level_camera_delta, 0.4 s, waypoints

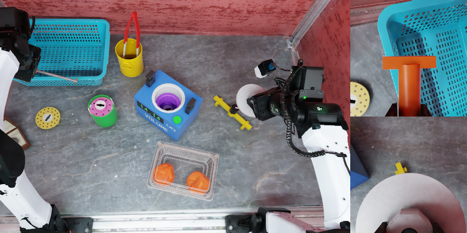R 274 645 337, -23 80 56, 92 0 38, 36. L -414 674 440, -38 87 33, 24 -25 94, 18. Camera 851, 5 92 39, 100 -6 0

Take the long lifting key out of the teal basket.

R500500500500500500490 L549502431490556506482
